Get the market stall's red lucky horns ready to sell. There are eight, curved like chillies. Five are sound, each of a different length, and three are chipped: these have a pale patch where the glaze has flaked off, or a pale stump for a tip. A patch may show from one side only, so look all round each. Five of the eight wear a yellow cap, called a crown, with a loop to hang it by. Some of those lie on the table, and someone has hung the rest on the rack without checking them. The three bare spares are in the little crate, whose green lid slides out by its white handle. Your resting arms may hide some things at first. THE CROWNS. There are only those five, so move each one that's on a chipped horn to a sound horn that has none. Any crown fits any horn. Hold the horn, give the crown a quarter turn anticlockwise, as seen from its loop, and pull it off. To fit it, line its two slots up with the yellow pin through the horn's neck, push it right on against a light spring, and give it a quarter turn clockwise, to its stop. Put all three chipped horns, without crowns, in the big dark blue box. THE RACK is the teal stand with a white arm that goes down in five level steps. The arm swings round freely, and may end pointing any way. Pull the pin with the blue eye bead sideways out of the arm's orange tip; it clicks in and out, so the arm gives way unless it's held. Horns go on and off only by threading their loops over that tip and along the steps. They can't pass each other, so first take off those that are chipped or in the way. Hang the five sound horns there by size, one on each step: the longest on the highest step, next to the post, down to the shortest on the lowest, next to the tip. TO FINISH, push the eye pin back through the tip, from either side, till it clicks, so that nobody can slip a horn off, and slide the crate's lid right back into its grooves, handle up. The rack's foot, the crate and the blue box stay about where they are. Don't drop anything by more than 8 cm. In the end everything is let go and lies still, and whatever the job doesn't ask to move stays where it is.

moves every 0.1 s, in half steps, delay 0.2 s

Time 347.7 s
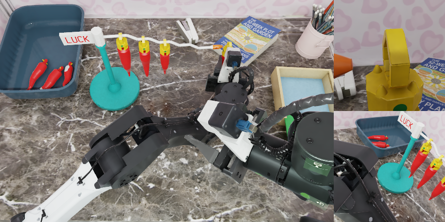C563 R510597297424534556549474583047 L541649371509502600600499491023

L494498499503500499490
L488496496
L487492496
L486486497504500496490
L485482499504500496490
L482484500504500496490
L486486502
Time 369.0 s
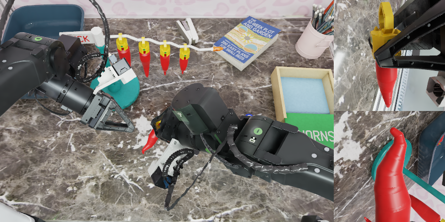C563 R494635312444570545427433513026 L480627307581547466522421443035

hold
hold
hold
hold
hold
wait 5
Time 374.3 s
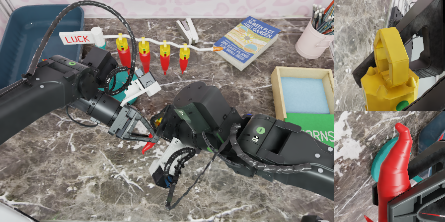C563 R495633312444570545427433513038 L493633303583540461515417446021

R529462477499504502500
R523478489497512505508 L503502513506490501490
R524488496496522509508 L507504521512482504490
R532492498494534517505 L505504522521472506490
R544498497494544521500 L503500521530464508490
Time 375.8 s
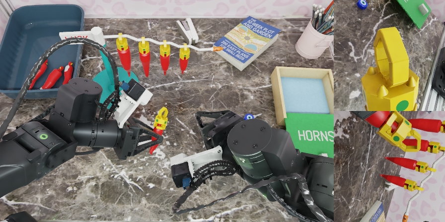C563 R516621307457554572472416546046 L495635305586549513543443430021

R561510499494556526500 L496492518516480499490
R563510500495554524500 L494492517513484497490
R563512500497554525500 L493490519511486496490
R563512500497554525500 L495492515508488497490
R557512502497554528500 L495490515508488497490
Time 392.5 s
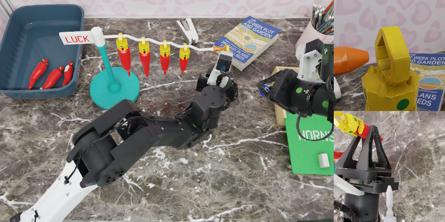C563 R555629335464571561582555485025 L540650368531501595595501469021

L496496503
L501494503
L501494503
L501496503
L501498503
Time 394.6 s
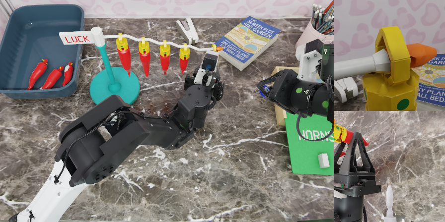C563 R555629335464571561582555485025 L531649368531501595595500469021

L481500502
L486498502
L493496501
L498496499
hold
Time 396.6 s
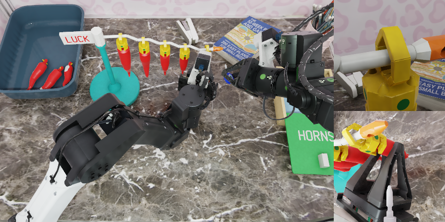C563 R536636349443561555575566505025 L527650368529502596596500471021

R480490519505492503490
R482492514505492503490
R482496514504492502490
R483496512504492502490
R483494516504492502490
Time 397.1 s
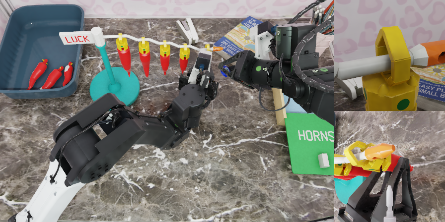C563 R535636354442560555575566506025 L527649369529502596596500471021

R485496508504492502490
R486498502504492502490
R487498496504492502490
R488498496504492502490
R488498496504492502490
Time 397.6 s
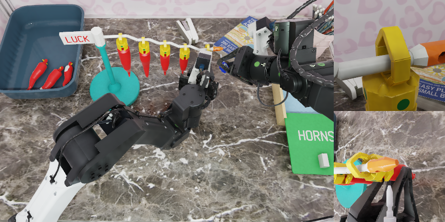C563 R534636356442560555575566507025 L527649369529502596596500471021

R487498496504492502490
R488500496504494502490
R492500498
R494502499
R497506496
R499508497
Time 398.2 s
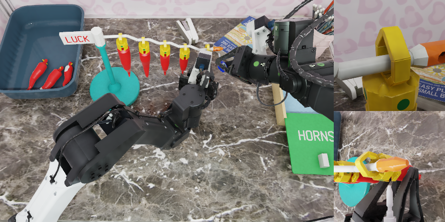C563 R533635356440558555574567510025 L527649369529502596596500471021

R500508496
R502510496
R502508496
R501506498
hold
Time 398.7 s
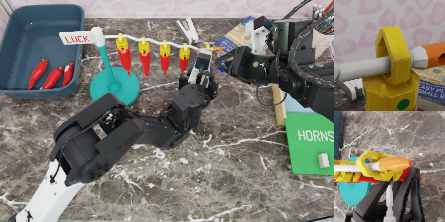C563 R533635356439558555574567511025 L527649369529501596596499471021

hold
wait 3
R498500504
R498500508
R497500510
R497496514
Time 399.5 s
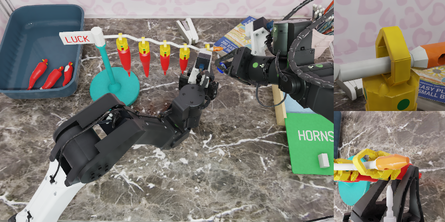C563 R533636356440558554574567510025 L527649369529501596596499471021

R498488513
R498482513
R498478513
R498478513
R498478513
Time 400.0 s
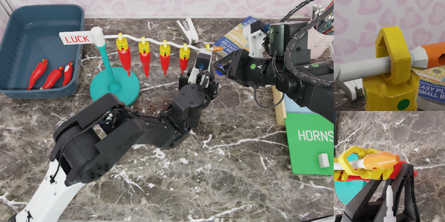C563 R532638356440560552574567509025 L527649369529501596596499471021

R498478513
R499480511
R501486507
R501494503
hold
hold
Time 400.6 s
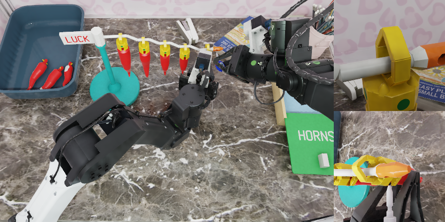C563 R532636357439558554574567510025 L527649369529501596596499471021

hold
R501496503
R500494504
R500496504
hold
R501506498
R501508498
R501508498
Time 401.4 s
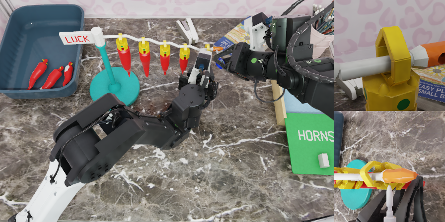C563 R532634358439558555573567511025 L527649369529501596596499471021

R501506498
R501506498
R501504498
hold
hold
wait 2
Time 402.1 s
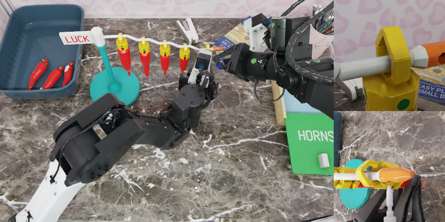C563 R532635358440558554574567510025 L527649369529501596596499471021

hold
R501500503
R499500506
R499498511
R499498511
R501498507
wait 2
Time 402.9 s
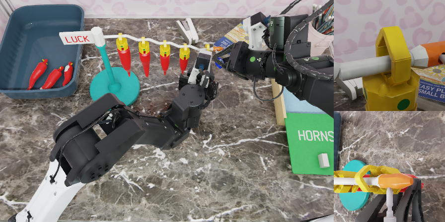C563 R532635359440559554574567510025 L527649369529501596596499471021

hold
R500498504500498500490 L501500498
R500498509 L500500496
R497498514500494500490 L501500494
R497500514500492500490 L502498492
R499498515502490501490 L503494490
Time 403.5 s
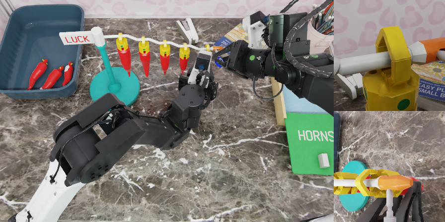C563 R532635360440559554574567509025 L527650368529502596596500471021

R496498513502488501490 L504494487
R495498506502490501490 L504494487
R494496508504492502490 L507494486
R497494514505494503490 L508496484
R498494517505494503490 L511496483
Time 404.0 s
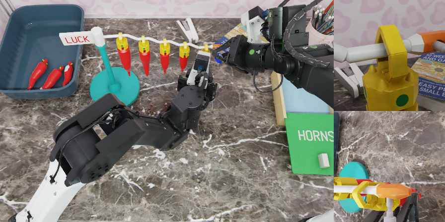C563 R532635363439560552574566511025 L526650368528501596596499472021

R499494515506494501490 L511498483
R497494510506494501490 L512498484
R499494506505494503490 L512498484
R497494505505494503490 L512498486
R497494505505494503490 L512498486
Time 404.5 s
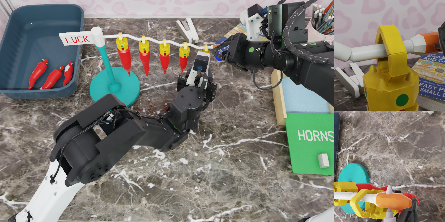C563 R532635365438560551574566511025 L526649368528501596596499472021

R496494504505494503490 L511498487
R498494504505496503490 L510498489
R496494503 L507496495
R498494504 L507498495
R498494504 L507498495
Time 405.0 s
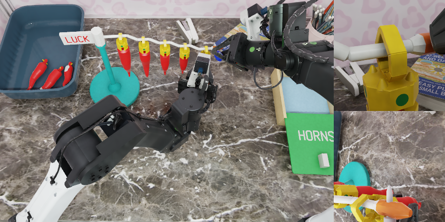C563 R532635365437559550573567513025 L526650367527501596596499473021

R500494504 L506498496
R498494504 L506498496
R498494504 L506498496
R498494504 L506498496
R500494504 L506498496
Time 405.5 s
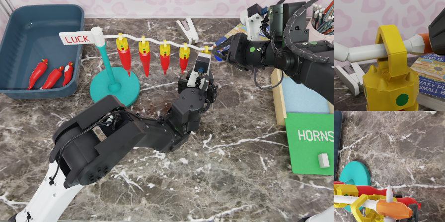C563 R532635365437559550573567513025 L526649367527502596596499473021

R500494504 L506498496
R500494504 L505498498
R500494504 L505498498
R500494504 L505498498
R500494504 L505498498
R500494504 L505498498
R501496503503506499490 L505498503
R501496503503510499490 L505500507
R499498497500510500490 L504498511
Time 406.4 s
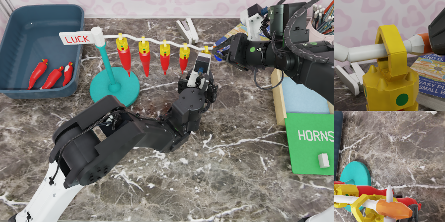C563 R532635365436559550573567514025 L526649367527502596596499473021

R497498492498510499490 L504498515
R496498489496508498515 L505498513
R498498490497508496515 L504498511
R499498488496506498514 L504498511
R503508479488506496500 L491498518
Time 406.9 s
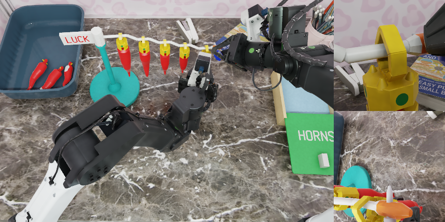C563 R531635366437556554572567514032 L527649367528502596596500472021

R503512475487504496500 L481498524503494499490
R504514473486504497500 L479498525503492499490
R514508458482502496500 L479498525503492499490
R525500445481498497500 L480500522501492498490
R537486438484498497500 L480502519501492498490
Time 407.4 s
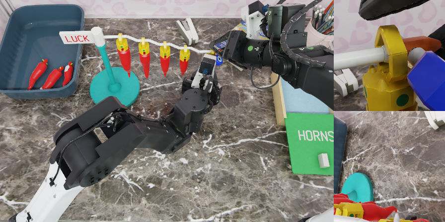C563 R531633367438555557573567515040 L530649365532502595595500468021

R547474436487496498500 L483504516501492498490
R545476440487496498500 L488502512501494498490
R541496444484496497500 L493504505
R540536437472494489500 L489504499
R546560429467494481500 L486504497
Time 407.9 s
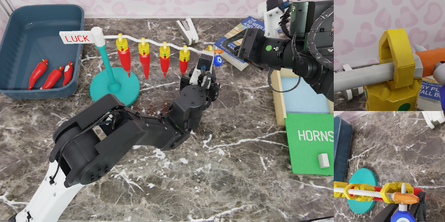C563 R538623360439554558573566515040 L528649368531502595595500469021

R556568418463494475500 L486504497501498498514
R565566409464494473500 L486504497501498498514
R571566406463494471500 L488504496500498500512
R554562422467494477500 L492510494
R552562421465494476500 L495512493
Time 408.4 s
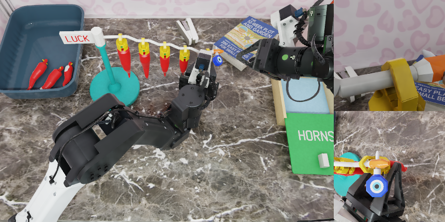C563 R546626351444564553579560511040 L527648368530500596596499470033

R558564415463496475500 L496512494
R568564404460496473500 L497506496
R576560399461498472500 L494498486501500498500
R573558398461496472500 L490492475
R568558398460496473500 L486486469503498495500
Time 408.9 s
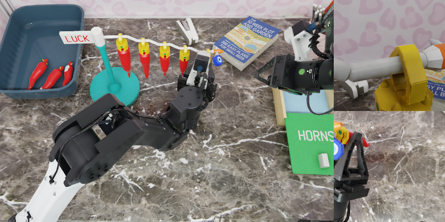C563 R557631342454576546587549507040 L526650368529501596596500471033

R569558396460494473500 L485470454504496491500
R570558394458494472500 L486454437508498488500
R567556395460494473500 L487446431509498487500
R566552394459494475500 L476438430506496483500
R567550392459494475500 L464438433504494482500
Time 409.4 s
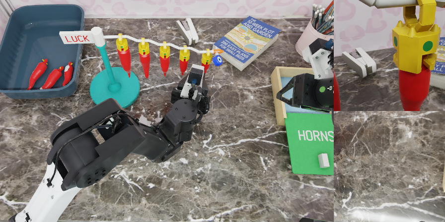C563 R571636330468587538594534501040 L521655360527504596596502473033

R566548394459496475500 L456438436503494481500
R565548391458496477500 L451432442503492477500
R563546391458494477500 L447432445503492477500
R559544393459494480500 L446434447500492478500
R554542395461496481500 L444436446500490478500
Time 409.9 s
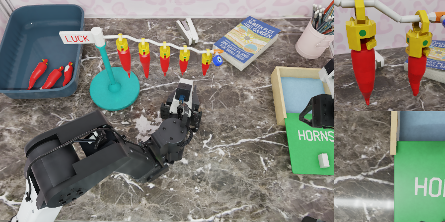C563 R585642319485595529599517498040 L513648346525503597597498475033

R551540396460496482500 L444438446500490478500
R547536400461498485500 L446446447499492479500
R531530415465498494500 L450452453497492483500
R513526428469498500500 L458458459498494486500
R500522437471498504500 L468466466499496488500
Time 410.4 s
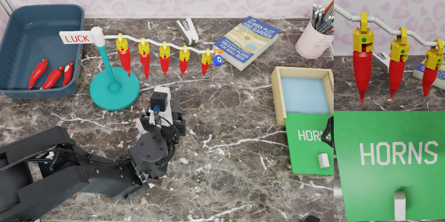C563 R598647308500598519600501495040 L501638336520501598597488481033

R493520441474500507500 L474480472497496492500
R490520444474502507500 L481486475496498496500
R489518445476502508500 L487488480
R487518449475500510500 L491488482497500496500
R485516453477500511500 L495490484
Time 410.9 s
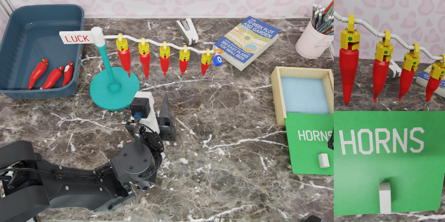C563 R601648305503599516600497495040 L495632330516499599597481484033

R485516453477500511500 L496492485498502499500
R483516454477500511500 L495488484499504497500
R483516454477500511500 L495486484
R484514456478500509500 L498488486
R485512463480500508500 L503492490
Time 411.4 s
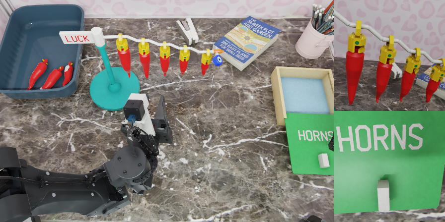C563 R602648304503599515600497495040 L493630328516499599597479484033

R487510471485500508500 L504498493
R492508480490500506500 L504500496
R495504488494500504500 L504500496
R496500496 L504500496
L503498495
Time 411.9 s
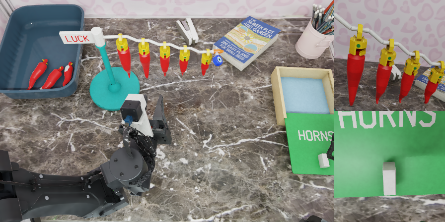C563 R600650299500600507600501495040 L492629327516499599596479484033

L502498496
R500498504
R502498505
R502498505
R502498505
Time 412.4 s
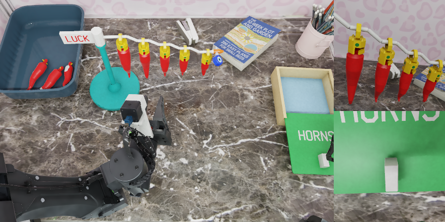C563 R600650298499600505600501494040 L492629326517499599596479483033

R503498504
R502498505
R502498505
R507518512502498496500
R512536521
R510556521497496496500
R505564516495494497500
R504546511
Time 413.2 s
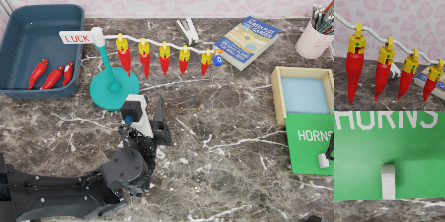C563 R600653300499600505600501495040 L492629326517500599596479483033

R505538512
R504532511
R501536507
R499532506498498499500
R498528504
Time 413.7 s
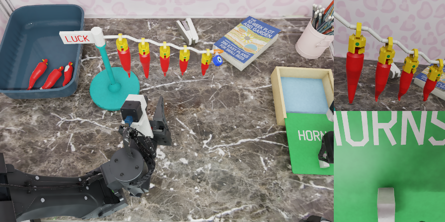C563 R601662302500600503600500497040 L492629326517500599596479483033

R497524501497498501500
R496526496
R495524493495500502500
R493524492495500502500
R494518495
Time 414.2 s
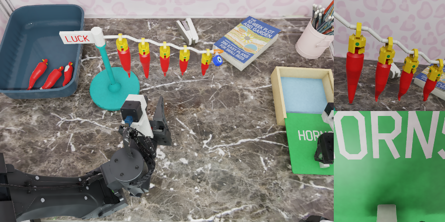C563 R601666303500600502600500497040 L492629326517500599596479483033

R496512496
R496508494
R496508494
R496508494
R496508494
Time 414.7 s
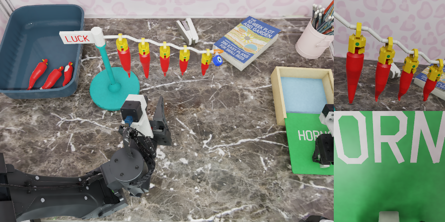C563 R601667302499600501600501498040 L492629326517500599596479483033

R496506494
R497504496
hold
hold
hold
hold
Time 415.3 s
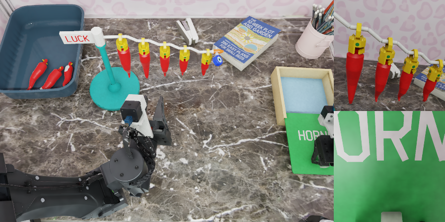C563 R600668302499600500600501497040 L492629326517499599596479483033

R500500500500500500495
R500500500500500500495
R500500500500500500495
R500500500500500500495
R500500500500500500495
R500500500500500500495
R500500500500500500495
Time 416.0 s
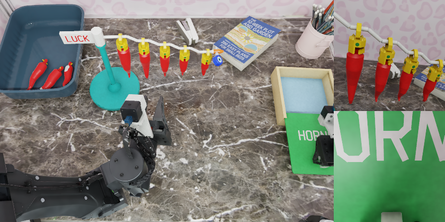C563 R600668302499600500600501497031 L492629326517499599596479483033

R500500500500500500495
R500500500500500500495
R500500500500500500495
R500500500500500500495
R500500500500500500495
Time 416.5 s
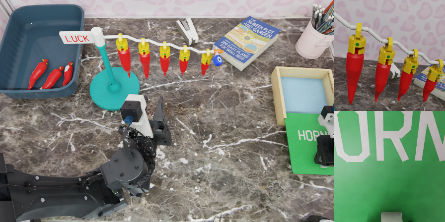C563 R600668302499600500600501497022 L492629326517499599596479483033

R500500500500500500495
R500500500500500500495
R500500500500500500495
R498500499499500502495
R498500499499498502495
